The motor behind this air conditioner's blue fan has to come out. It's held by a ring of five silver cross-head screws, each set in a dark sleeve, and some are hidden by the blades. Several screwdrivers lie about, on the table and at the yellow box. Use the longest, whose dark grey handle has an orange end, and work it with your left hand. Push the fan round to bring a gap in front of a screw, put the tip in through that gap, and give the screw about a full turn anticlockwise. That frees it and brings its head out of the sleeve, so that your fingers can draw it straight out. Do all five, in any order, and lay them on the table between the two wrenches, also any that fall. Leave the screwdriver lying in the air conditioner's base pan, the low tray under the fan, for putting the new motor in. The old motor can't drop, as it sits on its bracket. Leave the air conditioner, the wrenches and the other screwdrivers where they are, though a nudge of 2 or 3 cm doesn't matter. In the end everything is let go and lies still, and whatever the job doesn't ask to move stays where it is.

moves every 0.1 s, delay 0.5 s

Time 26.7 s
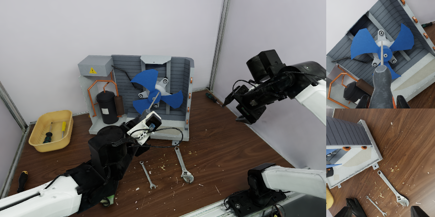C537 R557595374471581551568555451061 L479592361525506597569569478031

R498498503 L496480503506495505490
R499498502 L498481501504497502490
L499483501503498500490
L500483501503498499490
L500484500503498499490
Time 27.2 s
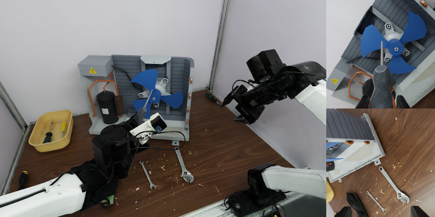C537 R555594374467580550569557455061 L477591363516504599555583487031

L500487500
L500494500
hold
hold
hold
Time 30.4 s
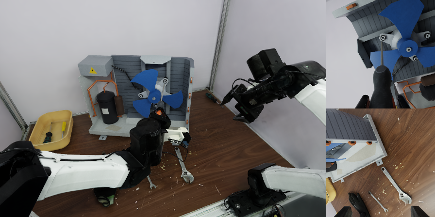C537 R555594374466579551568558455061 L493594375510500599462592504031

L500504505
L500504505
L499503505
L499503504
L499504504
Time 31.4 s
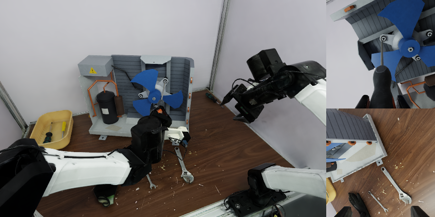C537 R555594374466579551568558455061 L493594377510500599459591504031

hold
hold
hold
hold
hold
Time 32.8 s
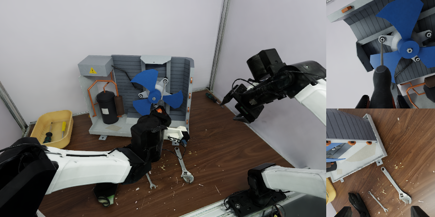C537 R555594374466579550568558455061 L493594378511501599458591504031

L501500501
L501500501
hold
L500500501
hold
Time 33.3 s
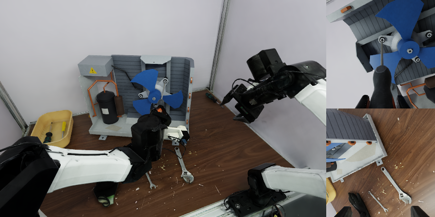C537 R555594374466579550568558455061 L493594379511501599458591504031

L500500501
L500501501
hold
L500501501
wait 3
L500500501
hold
hold
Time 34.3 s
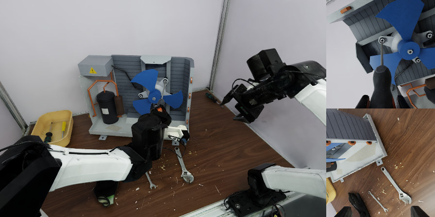C537 R555594374466579550568558455061 L493594380511501599458591504031

L500500501
hold
hold
hold
L500501501
hold
hold
hold
hold
L501500501
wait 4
L500500501
hold
hold
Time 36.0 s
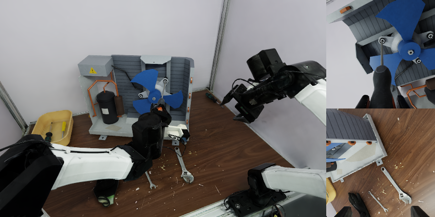C537 R555594374466579550568558455061 L493594380511501599458591504031

hold
hold
L500500501
hold
L500500502
L500500503
L500500502
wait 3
L500499500
L500499500
L501499501
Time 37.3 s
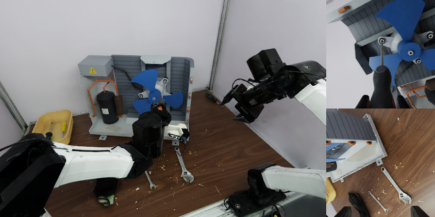C537 R555594374466579550568558455061 L493595381511501599458591504031

hold
hold
hold
L501500501
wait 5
L501500501498500477490
L501500501495500454490
L501500501493500436490
L501500501492500427490
L501500501492500422490
L501500501491500420490
L501500501491500419490
L500500501491500418490
L500500501491500418490
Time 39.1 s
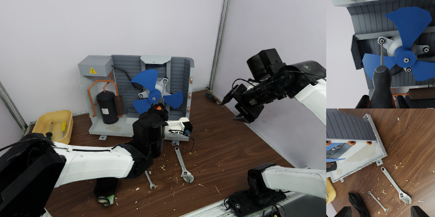C537 R555594374466579550568558455061 L493595382511501599496600499031

L500500501491501418490
L500500501491501418490
L499500501491501418490
L499500501492501418490
L499500501492501418490
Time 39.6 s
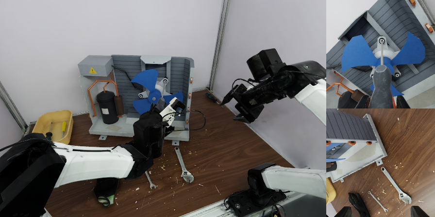C537 R555594374466579550568558455061 L493595381511502599573567491031

L499500501492501418490
L499500501492502418490
L498500501492502418490
L498500501492502418490
L498500501492502419490
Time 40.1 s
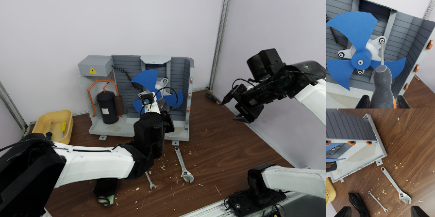C537 R555594374466579550568558455061 L493595381511501599593465490031

L498500500492502419490
L498500499495502445490
L497500497498502472490
L496500492499501489490
L495500488500501496490
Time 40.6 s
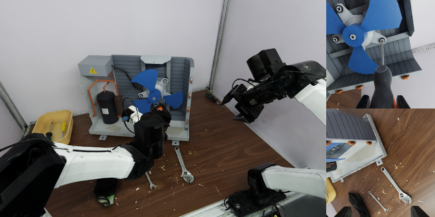C537 R555594374466579550568558455061 L494595381511501599521402499031

L494500489
L494500485
L493500483
L493500483
L493500484
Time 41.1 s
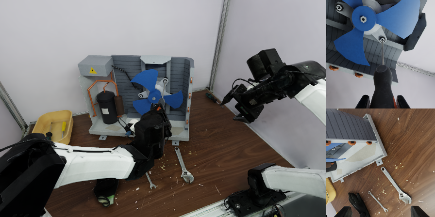C537 R555594374466579550568558455061 L494595381512501599468405504031

L494500486
L493501488503499524490
L493501490505499547490
L493501491507499566490
L493501491508499576490
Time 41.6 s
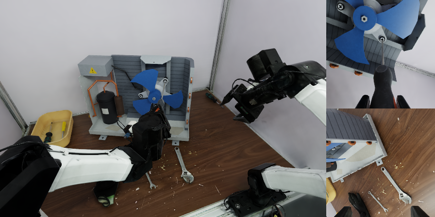C537 R555594374466579550568558455061 L494595379513500599466406505031

L493502491509499581490
L493502492509498584490
L492502492509498585490
L493502493509498586490
L493502493509499586490
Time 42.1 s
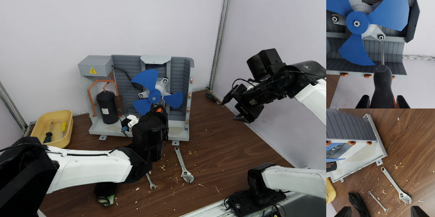C537 R555594374466579550568558455061 L494594378513500599503400500031

L493502493508498587490
L493502494508498587490
L493502494509498587490
L493501495509498587490
L493501495509498586490
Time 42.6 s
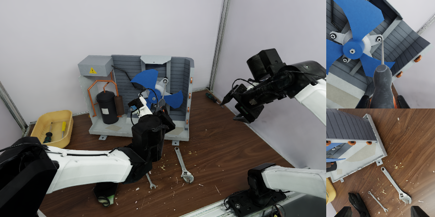C537 R555594374466579550568558455061 L494594378513501599583445489031

L494501495509498586490
L494501495509498586490
L494501496506498563490
L494501497504498540490
L494501497502498521490
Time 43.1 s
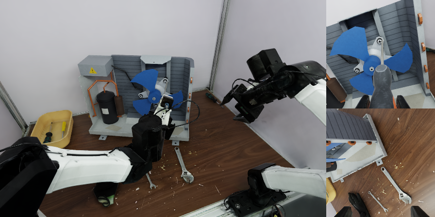C537 R555594374466579550568558455061 L494594378513501599590541488031

L495500496501498512490
L496501496500498507490
L496501496500498505490
L495501496500498504490
L495501497500498503490
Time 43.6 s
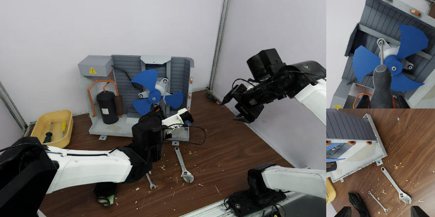C537 R555594374466579550568558455061 L494594378513501599537593494031

L495501497
L496501497
L497501497
L498501497
L499501498
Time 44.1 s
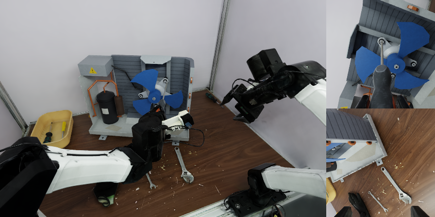C537 R555594374466579550568558455061 L494594378512501599530595495031

hold
hold
hold
hold
hold
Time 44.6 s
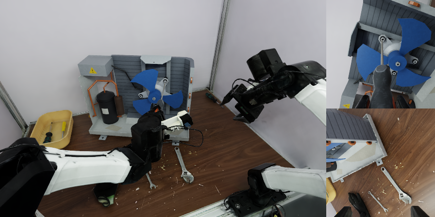C537 R555594374466579550568558455061 L493594378510501599529596496031

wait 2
L501500501501499499490
L500500501
L500500502
L500500504
L500499504
L500499505
L500500505
L500499506
L501500506
L501499506
L502499506
L502499506
L502499506
L502500507
L502499507
L501496506
L500492504
L500491502
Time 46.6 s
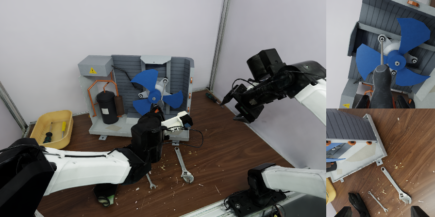C537 R555594374466579550568558455061 L493595377510502599528596496031

L500493502
L500494502
L500497502
hold
hold
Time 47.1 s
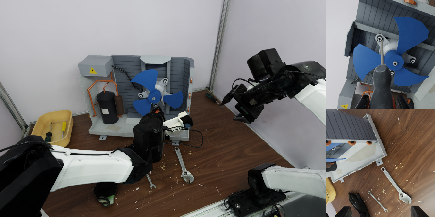C537 R555594374466579550568558455061 L493596379510502600528596495031

L501502500
L501502500
L501502501
hold
hold
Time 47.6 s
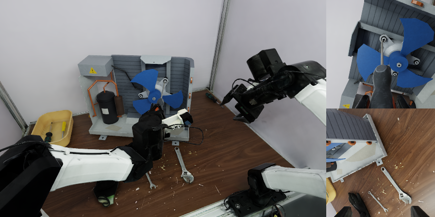C537 R555594374466579550568558455061 L493594379509500600530595497031

hold
hold
hold
L500499501
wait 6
L500501501
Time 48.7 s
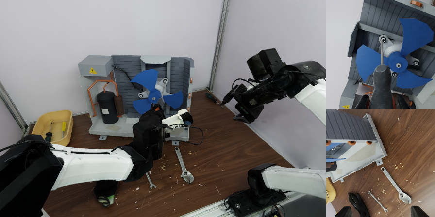C537 R555594374466579550568558455061 L493594380509500600529596497031

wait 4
L500501501
L501500502
L501500503
L501501504
L501500504
L501500504
L501500504
L501500504
L501500504
L501500504
L501500504
L501500504
L501500504
L501500504
L501500504
L501500504
L501500504
L500501501
L500501499
L499501495
L499501491
L498502487
L496502485499500501490
L496502486
L495501486
L494502486
L494504488
L494505491
L494504494
L494504495
L495504496
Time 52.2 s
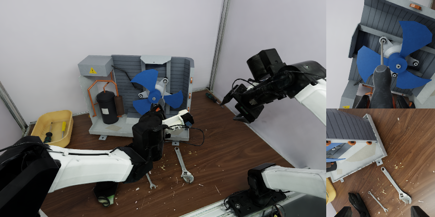C537 R555594374466579550568558455061 L494594378511500599530595497031

L496504496
L496504496
L496504497
L497504497
L496504497
L496504497
L496504497
L496504497
L496504497
L497504497
L497503497
L497502498
L498499498
L499497499
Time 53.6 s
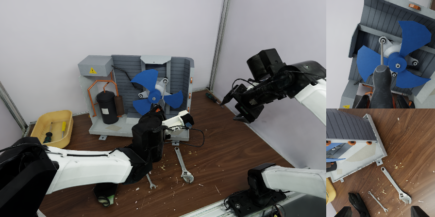C537 R555594374466579550568558455061 L493594378511501599529596496031

L499498499
L500499500
hold
hold
hold
